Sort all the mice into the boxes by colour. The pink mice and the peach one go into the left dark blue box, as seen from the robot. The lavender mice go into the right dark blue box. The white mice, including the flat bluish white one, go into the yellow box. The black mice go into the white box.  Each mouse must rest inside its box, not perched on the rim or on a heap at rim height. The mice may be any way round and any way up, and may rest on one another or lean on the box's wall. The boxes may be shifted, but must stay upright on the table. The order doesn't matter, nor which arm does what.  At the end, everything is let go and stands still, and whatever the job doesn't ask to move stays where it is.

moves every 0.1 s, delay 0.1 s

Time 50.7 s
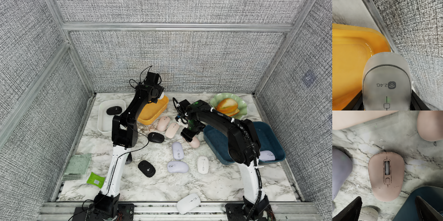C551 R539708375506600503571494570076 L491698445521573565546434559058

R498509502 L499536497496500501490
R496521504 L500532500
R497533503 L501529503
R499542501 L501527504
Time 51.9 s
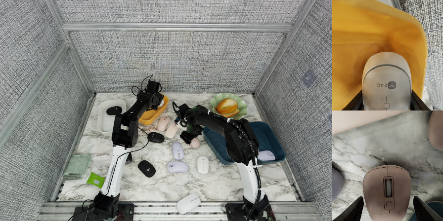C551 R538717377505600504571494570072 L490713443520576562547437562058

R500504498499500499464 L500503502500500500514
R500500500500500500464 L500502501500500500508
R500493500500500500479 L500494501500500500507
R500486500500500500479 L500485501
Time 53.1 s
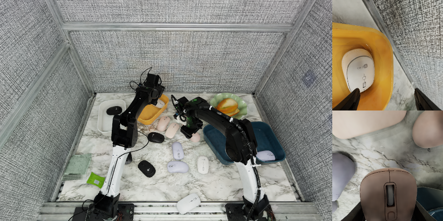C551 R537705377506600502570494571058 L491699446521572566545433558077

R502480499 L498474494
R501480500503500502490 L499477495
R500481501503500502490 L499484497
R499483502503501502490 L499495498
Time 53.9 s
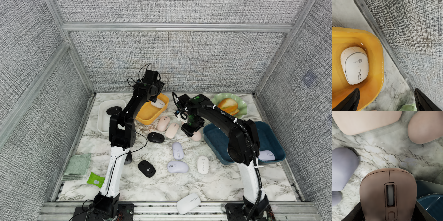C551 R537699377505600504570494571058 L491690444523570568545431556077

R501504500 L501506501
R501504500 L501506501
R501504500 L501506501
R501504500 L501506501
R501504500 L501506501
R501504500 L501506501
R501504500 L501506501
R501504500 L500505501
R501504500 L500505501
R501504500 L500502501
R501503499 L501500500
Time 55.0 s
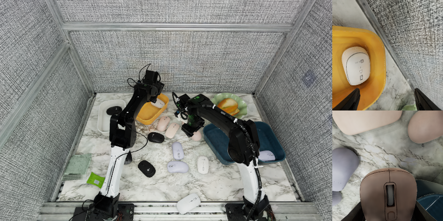C551 R537699376505600504571494571058 L491692444522571567545431557077

R501503499
R501503499 L500498500
R500502500 L500498501
R500502500
R505495501500494500490 L500496491497499501500
R511488503500489500490 L500494481493498501500
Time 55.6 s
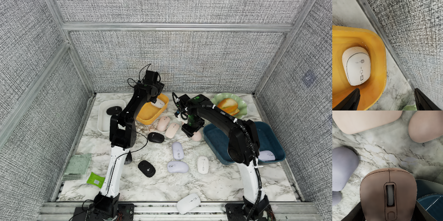C551 R537700376505600503571494571058 L491693444522571567545432557077

R517480504499482501490 L499492467488496501500
R523472505499477501490 L496487456485494501500
R525470506500474502490 L498481448483493501500
R523468506502471503490 L498476445484492501500
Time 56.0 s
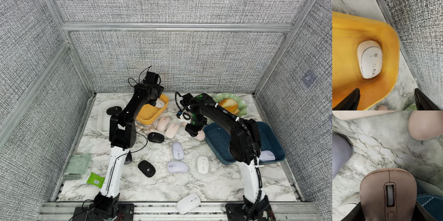C551 R543700377507600500560496580058 L490696437520579558545440566077

R520469505503470505490 L497480444483492502500
R519473503503469505490 L494489442482491502500
R520479503502469504490 L493496442481491503500
R519483505502468504490 L492500441480490504500
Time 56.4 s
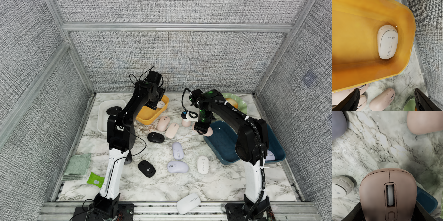C551 R550695379507600500539497592058 L491693423517587547543451576077

R518484506503468505490 L493500443481490504500
R518483506503468505490 L493501443482490504500
R518482506504469505490 L492504443483491504500
R518481507504469505490 L492506445483491504500
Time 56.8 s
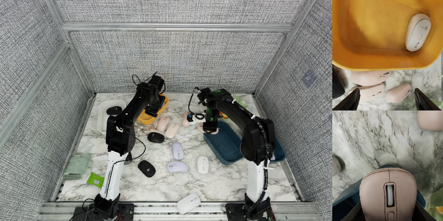C551 R558695380505600499514500599058 L490697408511594531539467586077

R518484506504468505490 L492508448484491505500
R517486506504468505490 L493510450485491505500
R516493504504470505490 L494511453486491505500
R512497504505473505490 L494508458488492504500
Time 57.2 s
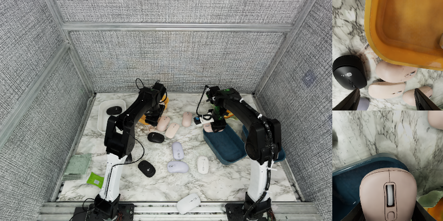C551 R565696381504600500488501599058 L490704394506598516535483592077

R509498504505476505490 L494504464491492503500
R503493505506482505490 L494497473494494503500
R500492506506486505490 L496494477495494502500
R499493505506489504490 L497493480496495502500
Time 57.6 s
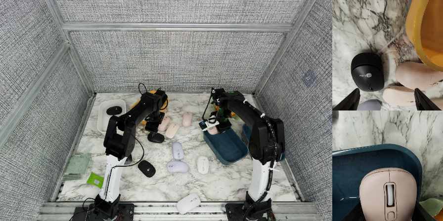C551 R570700381502600499470501595058 L489710386503600507531492595077

R499494504505490504490 L496495479495495502500
R500493503505492504490 L496495479495496502500
R500492504505493504490 L496494480496496502500
R500492503505493504490 L496494480496496502500
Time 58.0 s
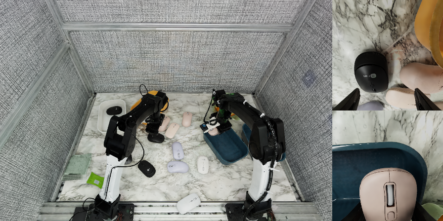C551 R570703381502600500463501593058 L489712383501600505530495595077

R500492503505493504490 L497493480496496502500
R500492503505493504490 L497492482496496501500
R499489503505495504490 L497490484497497501500
R498486503505496504490 L497489486497497501500
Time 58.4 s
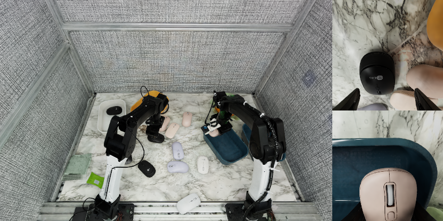C551 R572705381502600500459500591058 L488713381500600502528498596077

R496484503505497504490 L497488487498497501500
R496484502504497504490 L497488487498497501500
R497484502504498504490 L497488487498497501500
R497484501504498504490 L497488487498498501500
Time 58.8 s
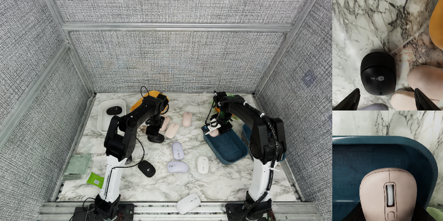C551 R571705382501600501458499591058 L488713380500600502528498596077

R497486501503498503490 L497489489
R498491501502499502490 L497493491
R499497500 L497499493
L498502496
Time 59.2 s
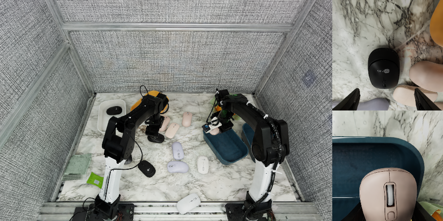C551 R571701382498600505457495590058 L488710378500600502526498596077

L499502498
hold
hold
hold
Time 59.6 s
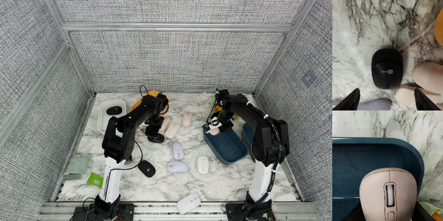C551 R571701382498600505457495590058 L488710377499600500526500597077

hold
hold
hold
hold
hold
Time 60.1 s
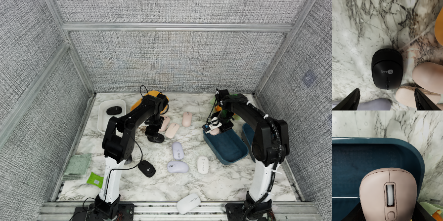C551 R571701382498600504457495590058 L488710377499600500526500597077

hold
R500502500
R500502500
R500502500
R500502500
R500502500
R500517501 L501514499
R500531501 L502526498500499500500
R500545500 L502535499
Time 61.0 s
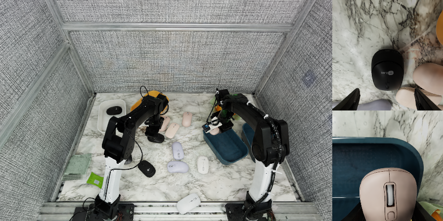C551 R571702382498600505457494590058 L487712376499600499526501597077

R500553499 L503537503
R500539501 L503527507502498498500
R499522504 L503519507
R498508506 L502510506
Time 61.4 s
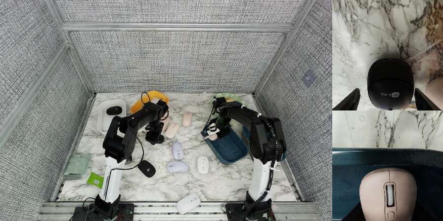C551 R571714381498600502457497590058 L488721375499600499527501596077

R499505503 L501507504
R499505500 L500506502
R500505498 L500506501
R500505497 L500506500
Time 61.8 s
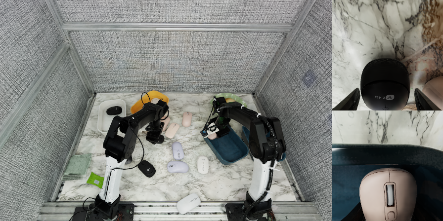C551 R571715383498600505457494590058 L488721376500600501526499597077

R500505496 L500505500
R500502498499500500514 L500502500500500500462
R500500499499500500507 L500500501501500500462
R499493500500500500506 L500493501501500500480
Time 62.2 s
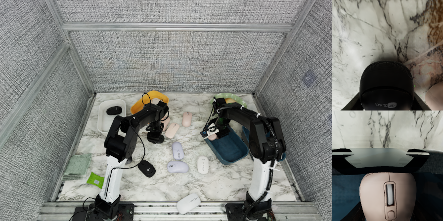C551 R571716382498600505457495590063 L488723376500600500525500597059

R500487500 L499486500500500500481
R500472500 L499471500500500500481
R499457501 L500456501
R499445501501500500511 L501444501
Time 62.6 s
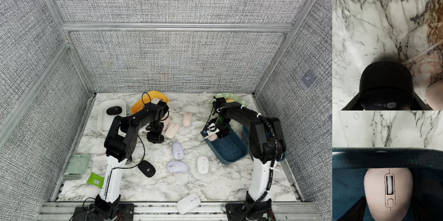C551 R571714382498600504457496590065 L488721376500600499525501597059

R500439498501500500511 L500439499
R501452494500500500506 L497452494
R501467493 L496466492
R502481491 L495478491
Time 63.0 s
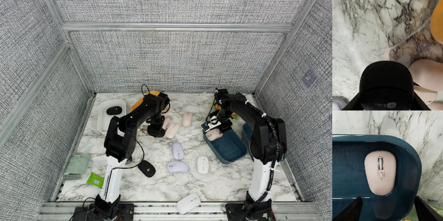C551 R570701384498600505457495590076 L490709378500600500525500597059

R502486493 L497482494
R501486496 L499482497
R501486498 L500482499
R500486500 L500483500503501499490
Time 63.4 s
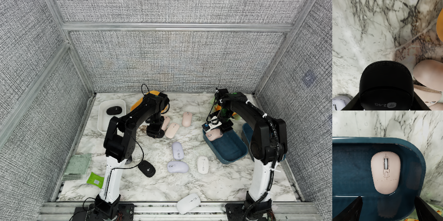C551 R571701382498600502457497590076 L489708376499600497525503597059

R500487502 L500486501503501499490
R500492502 L500492501
hold
R501502500 L500502501
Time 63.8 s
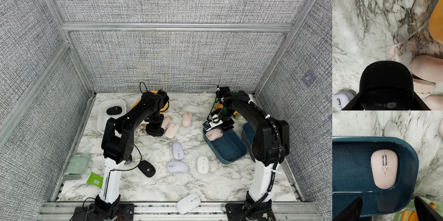C551 R571697382498600505457495590076 L489704376500600500525500597059

R500503500 L500503501
R500503500 L500503501
R501503500 L500503501
R500503500 L500503501
R500502500 L500502501
R500502500 L500502501
R500502500 L500502501
R500502500 L500502501
R501502500 L500502501
R501502500 L500502501
R500502500 L500502501
R500502500 L500502501
R500502500 L500502501
R500502500 L500502501
R495501498500506500500 L493501502500498500490
R489499495500511501500 L487500504499497500490
R483496492500519502500 L479499505499495500490
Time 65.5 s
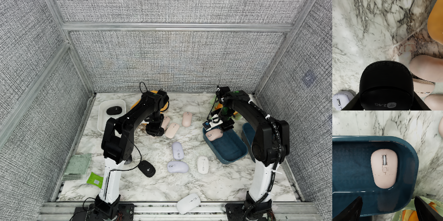C551 R571697382498600505459495591076 L488704377500600501525499597059

R475493489500523502500 L472498506498494500490
R472489488501526503500 L469497505498494500490
R473487487501528503500 L469496503497495500490
R475486487501530503500 L471495501497495500490
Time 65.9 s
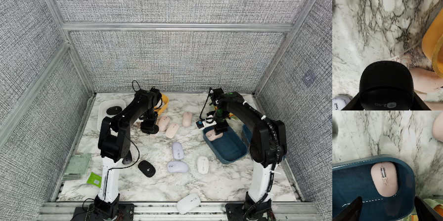C551 R563697380498600504477496597076 L480704380500600501519499598059

R476486487501531503500 L471493501497495500490
R476488486501531503500 L472492501497495500490
R476489486501531504500 L472492502497495500490
R476492486501531504500 L471494501497495500490
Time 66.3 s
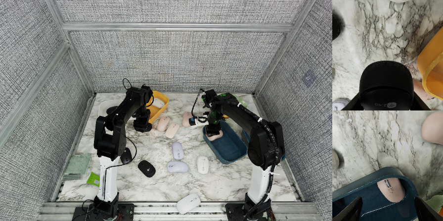C551 R556696378497600505503495600076 L470702382500600500512500599059

R476496486501531504500 L471496500496495500490
R476499487502531504500 L471498500496495500490
R475501487502531504500 L471498500495495499490
R474501490503531505500 L472499500495495499490
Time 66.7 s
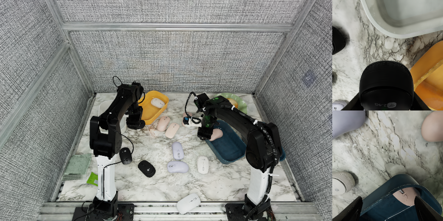C551 R549697373498600504530497595076 L461700385500600500506500600059

R473500493504532505500 L472500500495495499490
R473500493504532505500 L473501499495495499490
R473502493504531505500 L474501499495495499490
R473505492503531505500 L474501499495495499490
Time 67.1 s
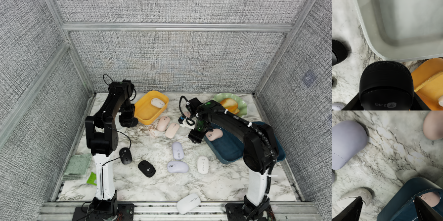C551 R541699369496600506555497584076 L451699387500600499499501600059

R474507493503531505500 L473500499495495499490
R473508493503531505500 L473501499494495499490
R473511493502531505500 L473502499494495499490
R473513493501531504500 L473504498494495499490
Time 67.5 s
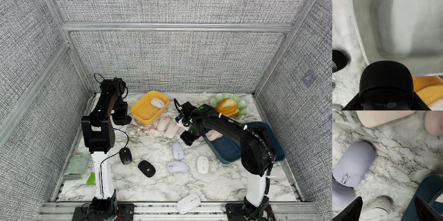C551 R534699366495599510575498566076 L442698390500600498493502600059

R473516493501531504500 L474506496494495499490
R475515494501530504500 L476507496494495499490
R476511497502527504500 L479508497495496499490
R480508499503523504500 L483508496495497499490
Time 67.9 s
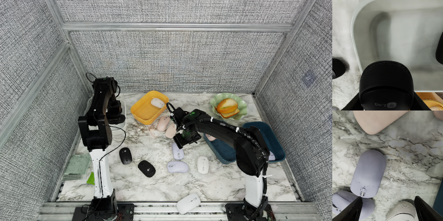C551 R528703362495599510590500544076 L433699392501600496487504599059

R485505502503517503500 L490507494495498499490
R486503503503514502500 L492506495496498499490
R487503504503512502500 L494506495496498500490
R486504503503511502500 L492506496496498500490
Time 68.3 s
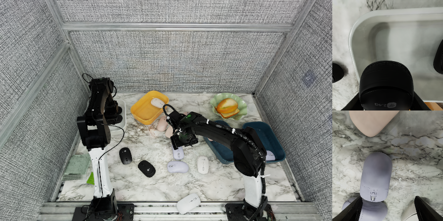C551 R525705360495599511596502529076 L429701393501600495485505599059

R486503502503511502500 L491507496496498500490
R485502503503511502500 L490507496496498499490
R485502503503510502500 L490507495496498499490
R488502504503508502500 L493505494496498499490
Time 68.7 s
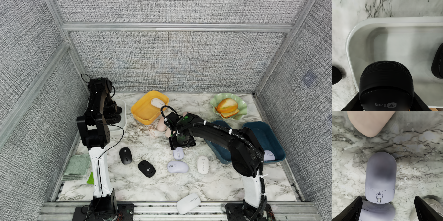C551 R523706359495599512598502520076 L427702393501600495483505598059

R491501505503505501500 L497504494496499499490
R493501506503504501500 L499503494497499499490
R493500506503502501500 L500503494497500499490
R493500506503502501500 L500504493497500499490
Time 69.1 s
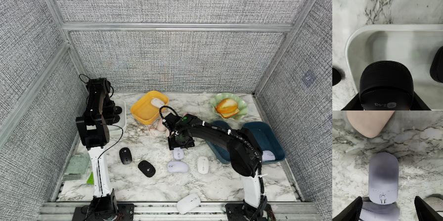C551 R522707359495599512599503515076 L425702394501600495482505598059

R493500506503501501500 L500504493497500499490
R494500505 L500503494497499499490
R496500503 L500501496
R498500502 L500500497
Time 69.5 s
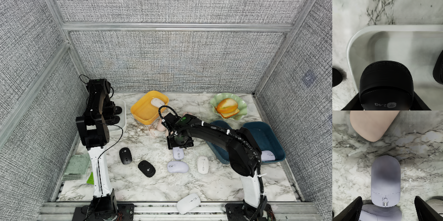C551 R520707360495599514599503514076 L425703392501600493482507598059

L501500498
hold
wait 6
R500512500500501500505 L500514501505500501490
R499525501500502500505 L500529502510500502490
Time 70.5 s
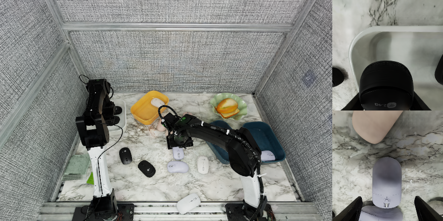C551 R520707360494599515599504514077 L425704391502600491482509598059

R500536500 L499536506511500503490
R502544497 L496529521516500503490
R502532497 L495512530516500503490
R500517499 L496500526514500503490
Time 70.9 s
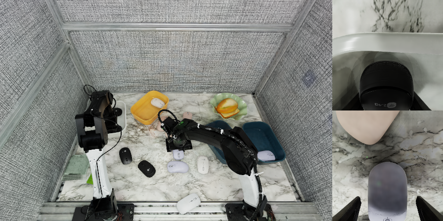C551 R520716360495599515599503513080 L426719386502599489482511598059

R499505500 L497490522511500503490
R500502499 L498489515509500502490
R502503498 L498489511507500502490
R503503496 L498489510506500502490
